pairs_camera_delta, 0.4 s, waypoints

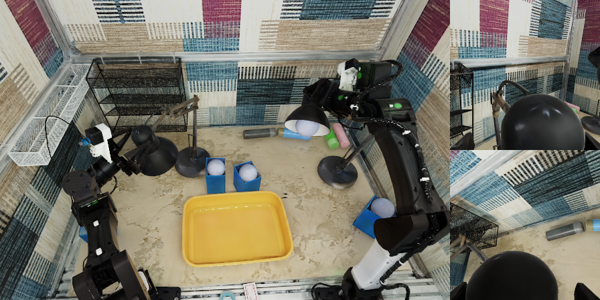R 270 -157 762, -41 -30 86, 80 33 50, 80. L -235 -30 691, 63 -70 33, 76 46 -47, 80. Camera 886, 0 -65 -76

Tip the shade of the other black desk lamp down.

R: position x=-2 y=-5 z=-3 rotation rx=+1.1 ry=+0.0 rz=+1.0 grip=-40 | L: position x=-16 y=+29 z=-12 rotation rx=-2.1 ry=+2.1 rz=+1.6 grip=+1
